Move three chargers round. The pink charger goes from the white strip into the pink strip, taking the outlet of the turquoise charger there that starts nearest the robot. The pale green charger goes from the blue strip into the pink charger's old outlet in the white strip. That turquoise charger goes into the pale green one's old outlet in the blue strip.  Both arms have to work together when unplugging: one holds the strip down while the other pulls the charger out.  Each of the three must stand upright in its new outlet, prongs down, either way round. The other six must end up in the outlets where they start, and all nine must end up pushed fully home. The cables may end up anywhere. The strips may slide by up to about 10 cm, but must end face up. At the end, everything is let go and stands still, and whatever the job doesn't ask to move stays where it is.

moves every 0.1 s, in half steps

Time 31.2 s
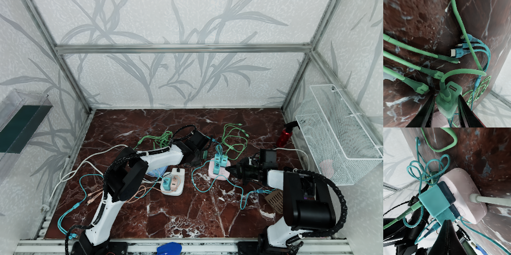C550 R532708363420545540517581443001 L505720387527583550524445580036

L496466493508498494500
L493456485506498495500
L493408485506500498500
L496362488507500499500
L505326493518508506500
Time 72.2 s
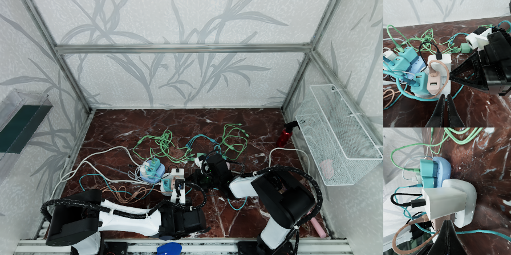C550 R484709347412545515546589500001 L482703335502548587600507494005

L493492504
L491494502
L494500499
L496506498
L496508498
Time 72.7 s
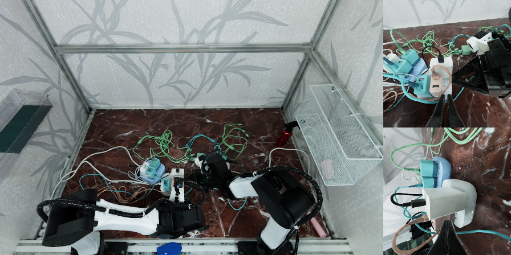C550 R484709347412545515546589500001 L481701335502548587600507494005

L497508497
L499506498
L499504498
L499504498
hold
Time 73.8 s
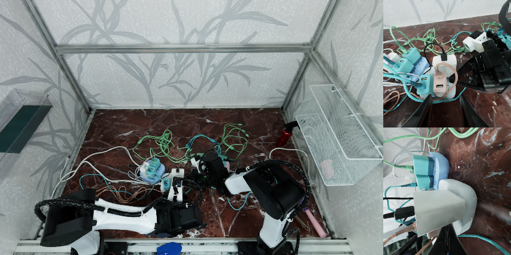C550 R482713347412546508547588503001 L479703336501550587599509493044

R490520498501490502500 L506496521
R490516500501494502500 L506496521
R496520498499498498500 L505500516
R502528496495500494500 L502502512
R512546493487502487500 L501504504
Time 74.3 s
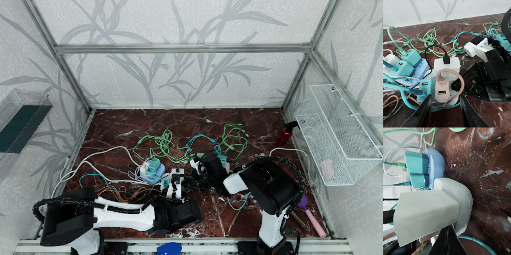C550 R481715347412547506547588503001 L477704339501550586599510493044

R520562486482504481500 L500504503
R520564486481504480500 L504500502501502494500
R526576479477506475500 L506502501502500493500
R531586475474508472500 L507502499502500493500
R535594474470510470500 L509504498
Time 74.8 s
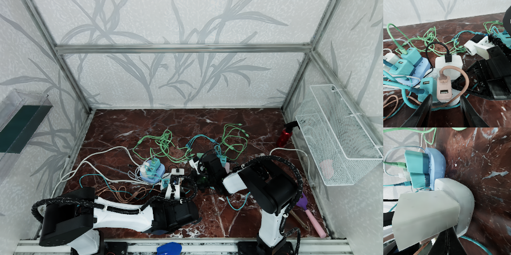C550 R481715347411546505546589503001 L477705339502550586599509492044

R538600471468510467500 L506506498
R543606470465512464500 L506508495
R544606469467512463500 L505508496
R546604471467512463500 L505514496
R546604471468512464500 L505520496
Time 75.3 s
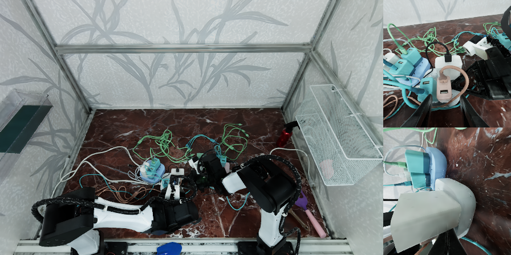C550 R480715347411545504545589504001 L477705339502549587599508493044

R546604471468512464500 L503522495
R544604469468512464500 L505526493
R544604469467512463500 L503530495
R544604469467512463500 L503530495
R544604469467512463500 L503528495
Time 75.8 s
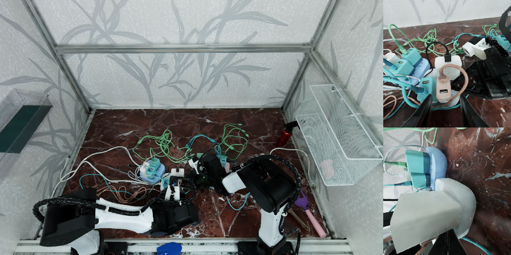C550 R480715347411545504545589504001 L477705339503547588599508493044

R544604469467512463500 L505528493
R546604471467512463500 L505528493
R546604471467514463500 L503528495
R547604469468514461500 L503528495
R546604468470512463500 L503526495493502501500
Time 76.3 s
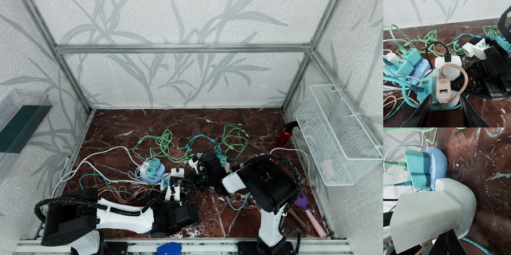C550 R480715347411545504545589504001 L477705339502546589599508493044

R547604469468514461500 L503528495493502501500
R547604469468514461500 L503528495493502501500
R547604469468514461500 L504524492493502501489
R547604469468514461500 L504520489492502499489
R547604469468514461500 L503522487492502499494
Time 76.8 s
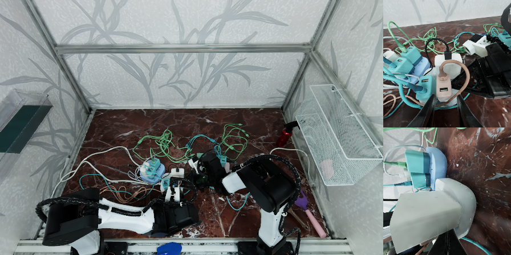C550 R480715347411545504545589504001 L477707339502548588599508493034

R547604469468514461500 L502516490
R547604469468514461500 L501514494
R547604469468514461500 L497516497
R547604469468514461500 L498514501
R547604469468514461500 L501510504
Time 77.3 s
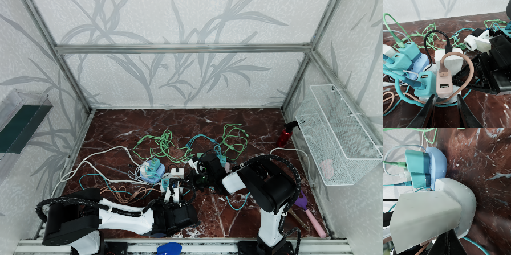C550 R480715347411545504545589504001 L476709338503550587599507492034

R547604469468514461500 L504504507
R547604469470514463500 L504502507
R547604469468514461500 L504500507
R547604469468514461500 L502500506
R547604469468514461500 L502500506
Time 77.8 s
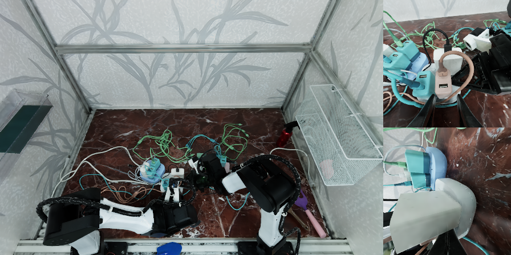C550 R480715347411545504545589504001 L476709338504550586599506492034

R547604469468514461500 L502500506
R547604469468514461500 L501498504
R547604469468514461500 L501498504
R547604469468514461500 L501496504
R547604469468514461500 L501496504
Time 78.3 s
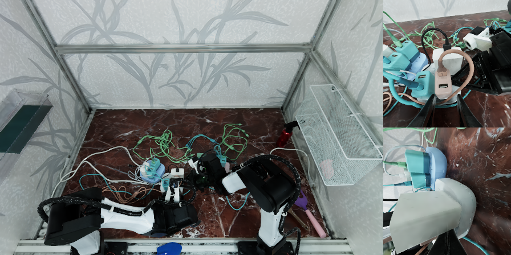C550 R480715347411545504545589504001 L476710338503550586599507492034

R547604469468514461500 L501496504
R547604469468514461500 L501496504
R547604469470514463500 L500496503
R547604469468514461500 L500496503
R547604469468514461500 L501496502
R547604469468514461500
R547604469470514463500
R547604469468514461500
R547604469470514463500
R547604469468514461500
R547604469468514461500
R547604469467514463500
R547604469468514461500
R547604469468514461500
R547604469468514461500
R547604469468514461500 L495492504
R547604469468514461500 L492488506
R547604469468514461500 L490482510
R547604469467514463500 L490476513
R547604469467512463500 L493476516
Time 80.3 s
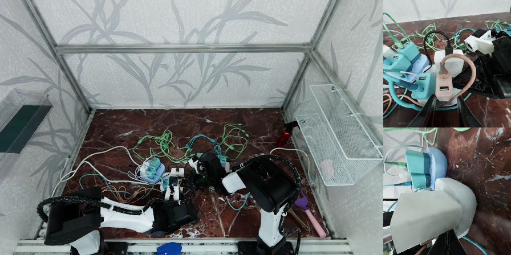C550 R480715348411545504545589504001 L476709340503550587600506493034

R547604466467512463500 L497478515
R547604466467512463500 L498490510499502506500
R548604464467512463500 L499496506499504506500
R548604464467512463500 L503502503
R548604464467512463500 L504508502
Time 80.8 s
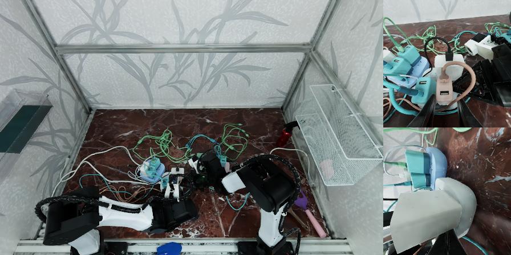C550 R480715348411545504545589504001 L476708341503549587600506493034

R549604465467512463500 L506510501
R549604465467512463500 L504508499
R549604465467512463500 L504508499
R548604464467512463500 L503508497495504504500
R548604464467512463500 L503508497495504504500
R548604464467512463500 L503508497495504504500
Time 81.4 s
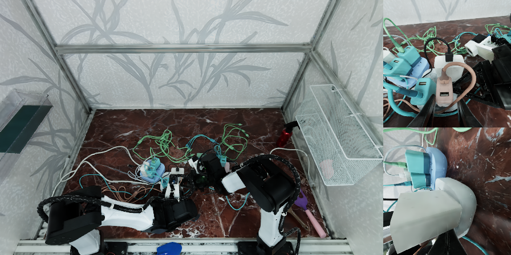C550 R480715348411545504545589504001 L476708342502548588600506494034

R549604465467512463500 L503508497495504504500
R549604465467512463500 L503506497
R549604465467512463500 L503506497
R548604464467512463500 L503506497
R548604464467512463500 L503506497
